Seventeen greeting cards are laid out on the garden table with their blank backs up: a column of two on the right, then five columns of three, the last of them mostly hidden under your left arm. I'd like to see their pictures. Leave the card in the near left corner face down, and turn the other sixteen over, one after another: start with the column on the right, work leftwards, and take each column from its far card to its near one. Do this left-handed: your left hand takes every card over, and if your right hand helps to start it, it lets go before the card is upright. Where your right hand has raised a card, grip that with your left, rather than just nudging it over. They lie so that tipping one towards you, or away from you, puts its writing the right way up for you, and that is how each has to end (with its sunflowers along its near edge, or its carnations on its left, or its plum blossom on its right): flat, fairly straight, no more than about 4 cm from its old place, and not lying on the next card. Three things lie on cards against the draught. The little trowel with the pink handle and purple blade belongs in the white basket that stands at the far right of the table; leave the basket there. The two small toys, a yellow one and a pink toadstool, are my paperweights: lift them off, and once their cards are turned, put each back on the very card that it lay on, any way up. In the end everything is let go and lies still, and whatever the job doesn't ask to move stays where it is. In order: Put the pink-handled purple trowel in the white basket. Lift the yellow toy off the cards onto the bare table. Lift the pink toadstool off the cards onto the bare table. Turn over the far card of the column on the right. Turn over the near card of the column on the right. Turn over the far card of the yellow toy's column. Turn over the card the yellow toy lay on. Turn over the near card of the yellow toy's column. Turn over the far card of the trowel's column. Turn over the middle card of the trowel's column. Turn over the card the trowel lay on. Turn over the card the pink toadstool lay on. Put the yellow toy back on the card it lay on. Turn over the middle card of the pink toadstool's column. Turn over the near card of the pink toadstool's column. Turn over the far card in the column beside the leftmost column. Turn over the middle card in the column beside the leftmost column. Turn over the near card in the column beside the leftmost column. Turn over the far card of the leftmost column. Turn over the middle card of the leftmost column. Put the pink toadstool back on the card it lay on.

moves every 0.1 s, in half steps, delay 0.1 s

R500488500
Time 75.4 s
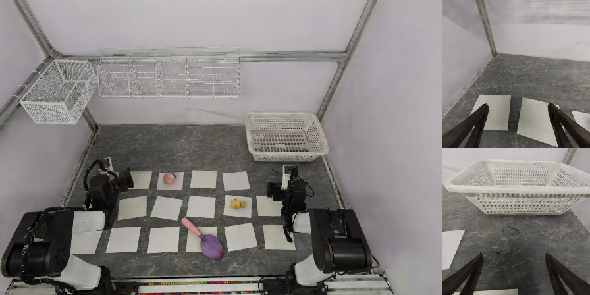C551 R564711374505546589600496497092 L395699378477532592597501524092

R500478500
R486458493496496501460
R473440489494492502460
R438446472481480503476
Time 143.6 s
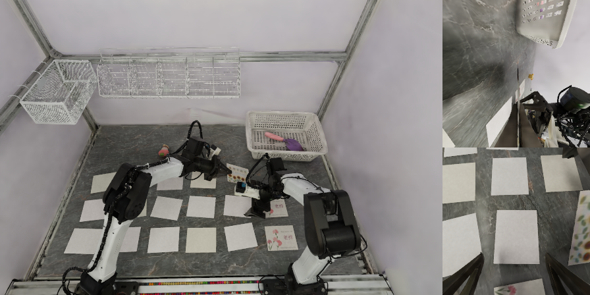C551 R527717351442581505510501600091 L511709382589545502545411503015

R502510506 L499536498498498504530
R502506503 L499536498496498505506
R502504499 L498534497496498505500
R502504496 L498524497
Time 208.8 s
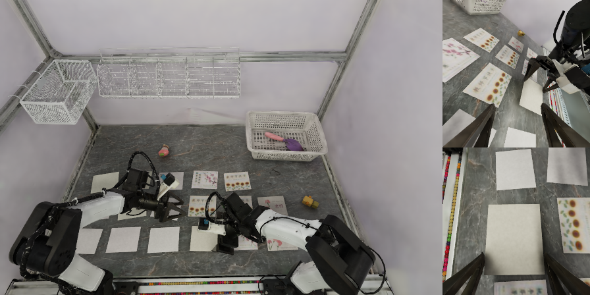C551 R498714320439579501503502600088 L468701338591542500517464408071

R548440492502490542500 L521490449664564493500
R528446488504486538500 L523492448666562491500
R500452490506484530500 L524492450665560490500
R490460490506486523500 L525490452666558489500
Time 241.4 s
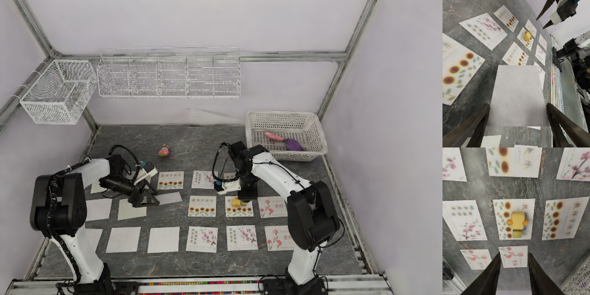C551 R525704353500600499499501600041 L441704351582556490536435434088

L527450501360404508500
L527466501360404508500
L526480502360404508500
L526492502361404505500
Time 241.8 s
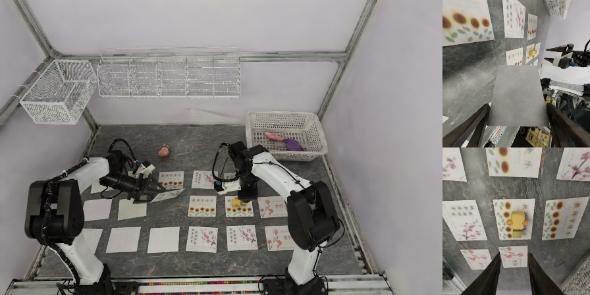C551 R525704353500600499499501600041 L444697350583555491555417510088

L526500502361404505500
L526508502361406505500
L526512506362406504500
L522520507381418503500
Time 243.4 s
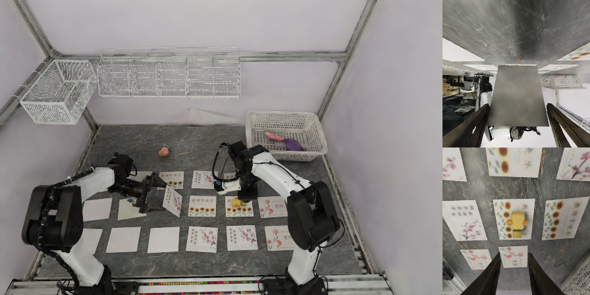C551 R525704353500600499499501600041 L450702350585552497503502600091

L503516498
L503510498
L503504501
hold
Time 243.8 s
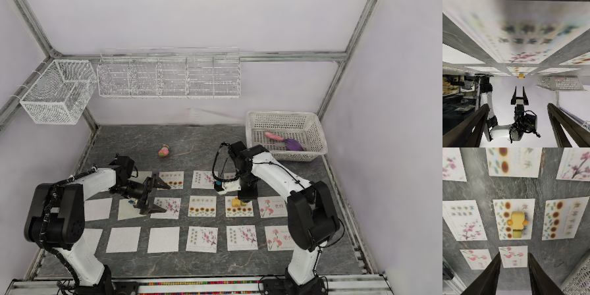C551 R525704353500600499499501600041 L451704349585552496503503600091

hold
L494490499
L490478500
L477476499506502501500
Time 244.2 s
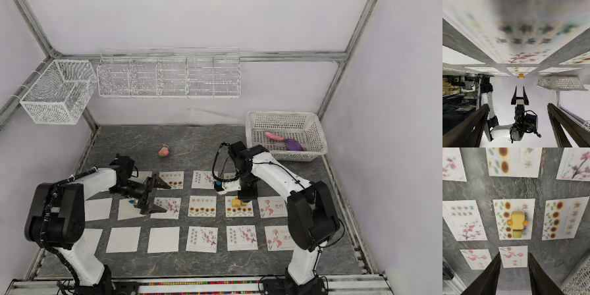C551 R525704353500600499499501600041 L451704349586552495504502600091

L467474498512506499500
L463480491538518499500
L465484480560532500500
L475492466589550500500
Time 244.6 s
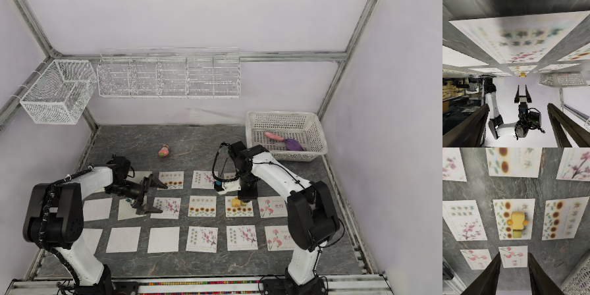C551 R525704353500600499499501600041 L447703348586552496509493599091

L481494455609562501500
L482496452624570501500
L482496456632574502500
L482500459636576502500
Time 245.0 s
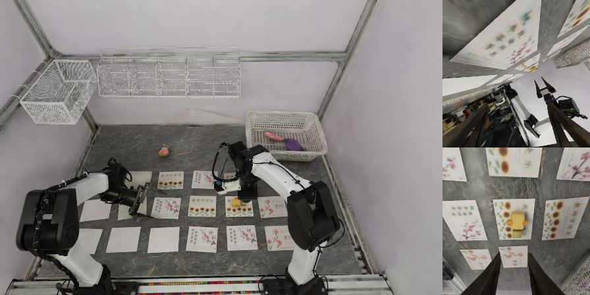C551 R525704353500600499499501600041 L445704341586551495535449579091

L482502459639576502500
L481504462640576504500
L481504465643578504500
L482506466644578506500
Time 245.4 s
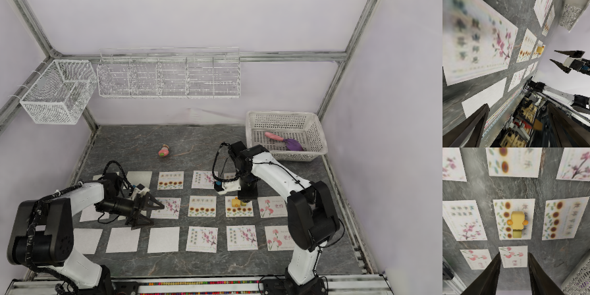C551 R525704353500600499499501600041 L444706333586552496551416520091

L481508465645578508500
L480510463644580509500
L479508466645580510500
L480510467642580510500
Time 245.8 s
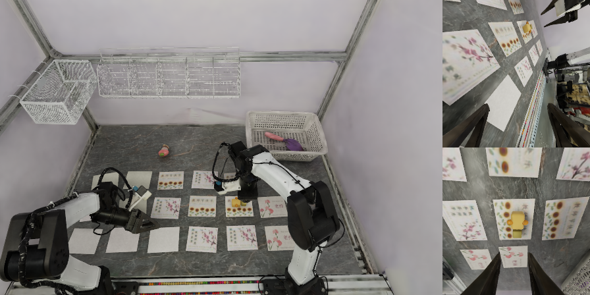C551 R525704353500600499499501600041 L442707327585552499544427448091

L483514464638578511500
L484524470618568510500
L485532474600558509500
L488536489571538508500
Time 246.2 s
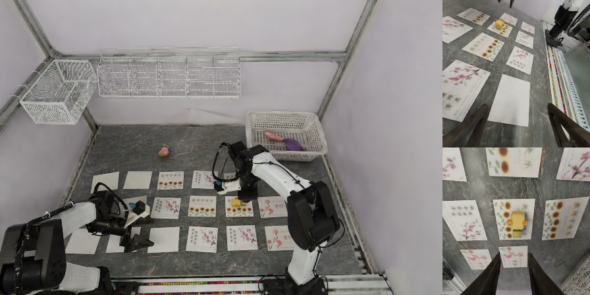C551 R525704353500600499499501600041 L441709320585553501518473405091

L489534498548524506500
L489532505529512507500
L488532508517506508500
L488526508512502507500
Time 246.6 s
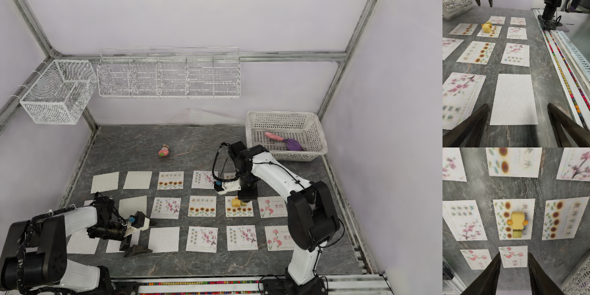C551 R525704353500600499499501600041 L441714318585553501505495400091

L490522507506500505500
L490514507506500505500
L492510506503498505500
L491506504503498505500
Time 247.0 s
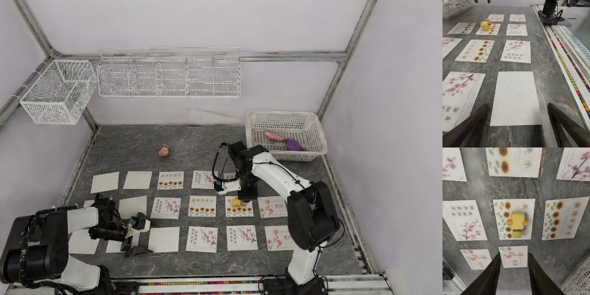C551 R525704353500600499499501600041 L441717319585553502504498400091

L492506503
L491504501
L491504501
L493504500
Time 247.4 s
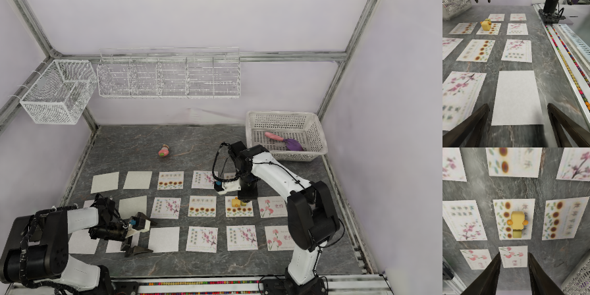C551 R525704353500600499499501600041 L440717320584554503504499400091

L497502499
hold
hold
hold
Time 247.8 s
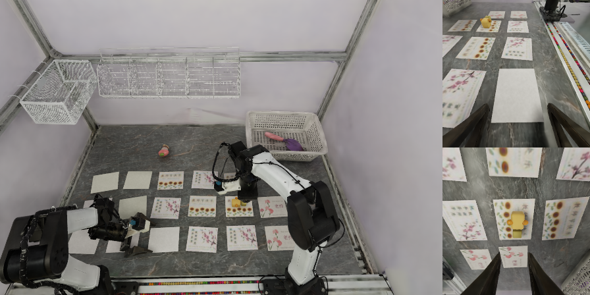C551 R525704353500600499499501600041 L440718319584555503505498400091

hold
L501504502
L503512501500496500500
L503518501
L503518501
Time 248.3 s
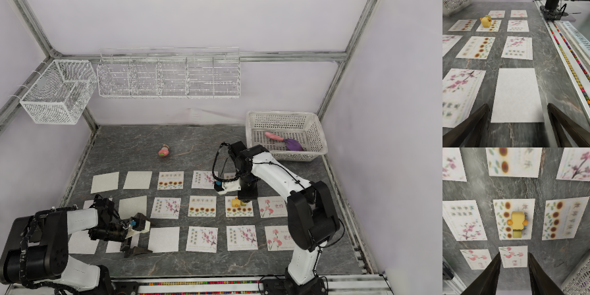C551 R525704353500600499499501600041 L440719319583555504505499400091

L502514506
L502512506
L502508503
L503506501
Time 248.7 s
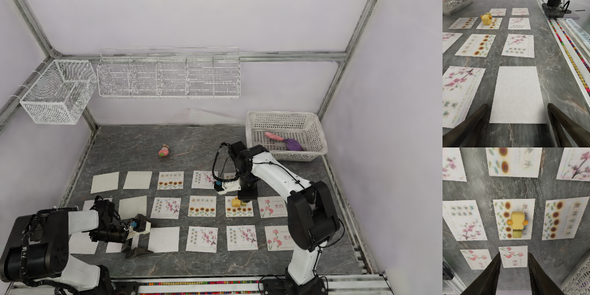C551 R525704353500600499499501600041 L440720320583555505506500400091

L502504499
L503504498
L503504498
L503504498
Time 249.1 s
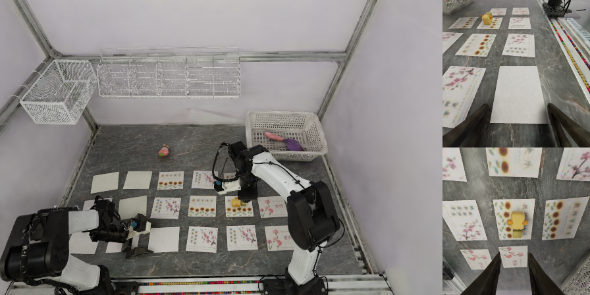C551 R525704353500600499499501600041 L440720320583555506507500400091

hold
hold
hold
hold
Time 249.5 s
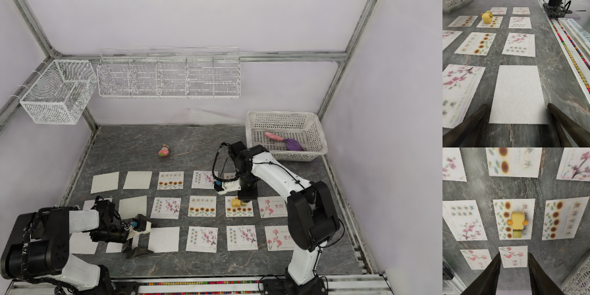C551 R525704353500600499499501600041 L440721319583555505507498400091

hold
L501500497
hold
L501502497
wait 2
L501502502
hold
L500504500
hold
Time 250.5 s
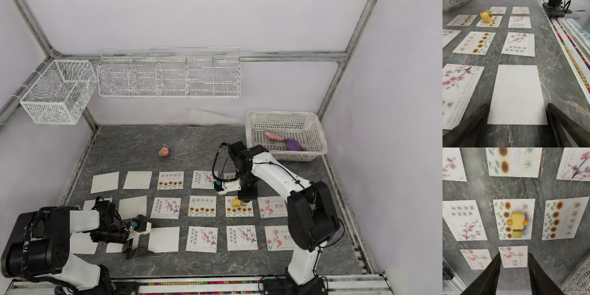C551 R525704353500600499499501600041 L440722319583555505507498400091

L500506500
L499508503
L499506503
L498502501
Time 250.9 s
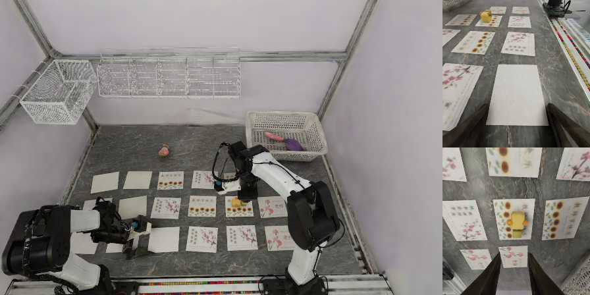C551 R525704353500600499499501600041 L440722319584555505507498400091

L497504499
L497506499
L497506499501500502494
L497506499499500503494
L499504498
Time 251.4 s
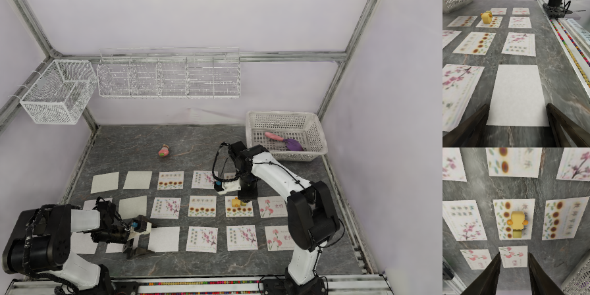C551 R525704353500600499499501600041 L440722320584554505507499400088

L498504497
L498504497
L498504497
L498498497
L499490498
L498480497
L499470498
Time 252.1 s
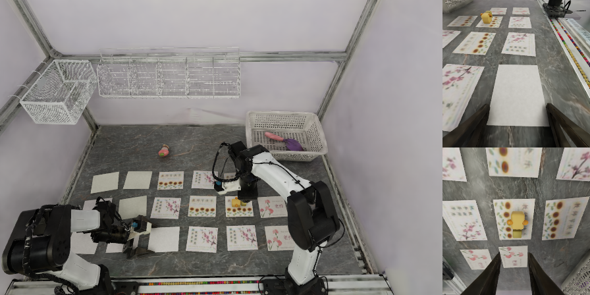C551 R525704353500600499499501600041 L440722319583555505507499400088

L500464500
L499464503
L499470506
L499478506
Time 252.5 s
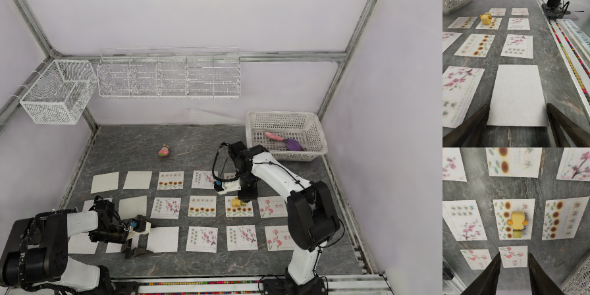C551 R525704353500600499499501600041 L440719319583556505507499400088

L500484507
L501486509
L500486510
L501486512
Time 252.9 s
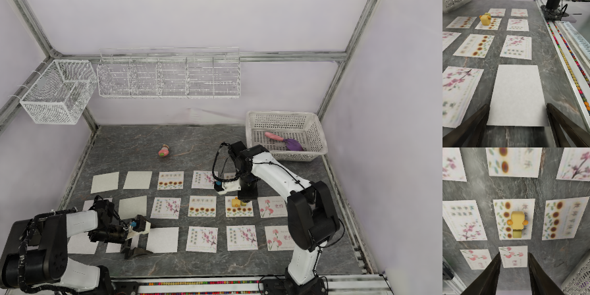C551 R525704353500600499499501600041 L440718318583556504507497400088

L500488510
L500490507
L501494502
hold
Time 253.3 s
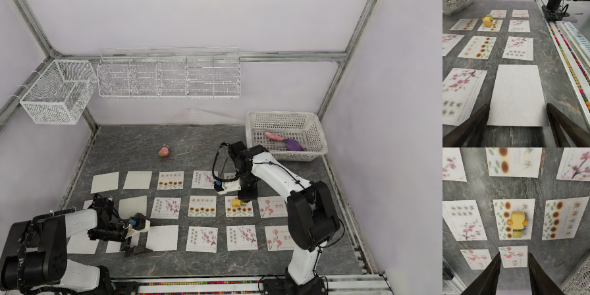C551 R525704353500600499499501600041 L440717319583556505507499400088

hold
hold
hold
L503486501486492497500
L506472501471482496500
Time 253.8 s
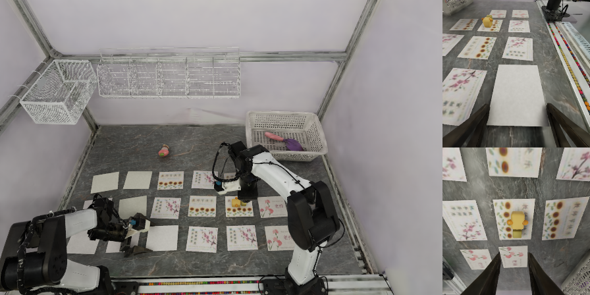C551 R525704353500600499499501600041 L440717319583556504507497400088

L511454502441462494500
L516442499414446491500
L521438495388430489500
L522438493371420488500
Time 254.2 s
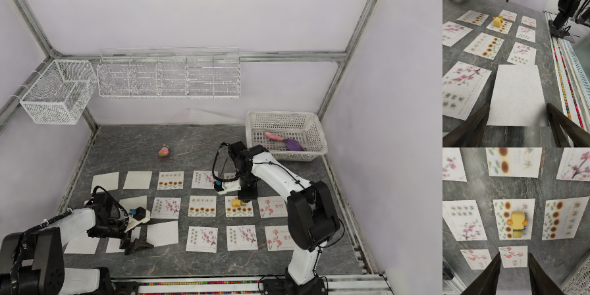C551 R525704353500600499499501600041 L441710320583556505523474406088

L522442493360414489500
L521442495355410490500
L522450497352410489500
L522456500353410491500
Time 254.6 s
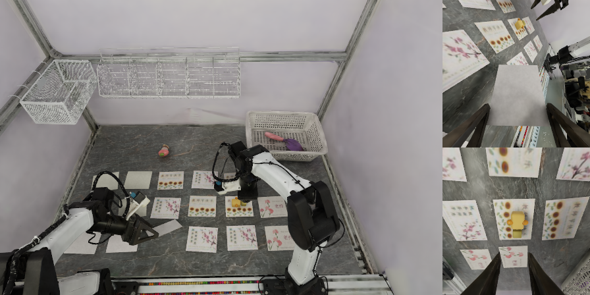C551 R525704353500600499499501600041 L444701319583555503550427454088

L520474501353410491500
L519486504355410492500
L521494505357410493500
L521498510361410495500
